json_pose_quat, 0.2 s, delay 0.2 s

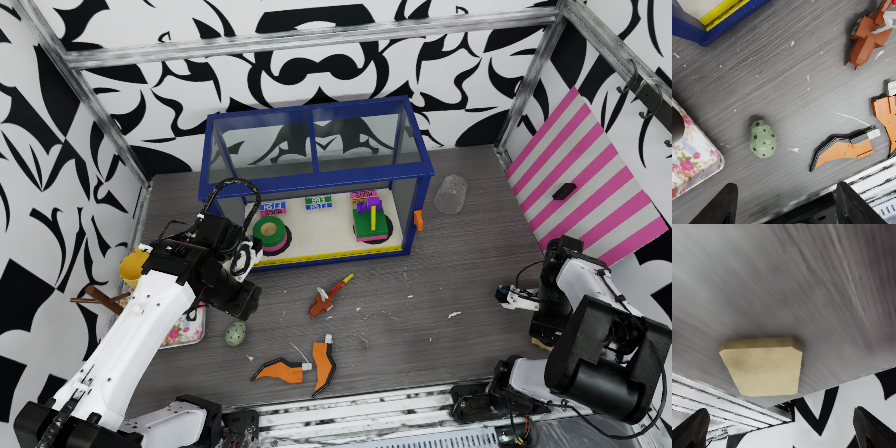R 134 -461 57, -18 -31 -93, 83 -56 3, 94. L 217 213 180, 15 -10 -98, -51 -86 1, 61. Camera -93 30 889, 56 -4 -83, -10 -99 -3
{"right": {"position": [0.134, -0.461, 0.057], "rotation": [0.099, 0.869, 0.461, -0.154], "gripper": 0.094}, "left": {"position": [0.217, 0.213, 0.180], "rotation": [0.027, 0.961, -0.262, 0.085], "gripper": 0.061}}

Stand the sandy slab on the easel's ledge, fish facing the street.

{"right": {"position": [0.127, -0.458, 0.056], "rotation": [0.085, 0.865, 0.465, -0.166]}}
